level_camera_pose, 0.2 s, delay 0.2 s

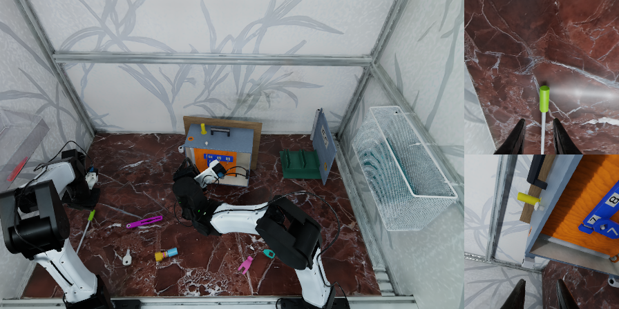R -125 680 540, -14 10 99, 40 92 -3, 29. L -495 840 466, -19 98 3, 98 19 -1, 29. Camera 902, 1 76 65, 100 -2 0
R469670385486510599540592497029 L376710367481598503598519499029

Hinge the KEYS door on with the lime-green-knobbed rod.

R466662381479509597518598495030 L377710366482598502598518499029
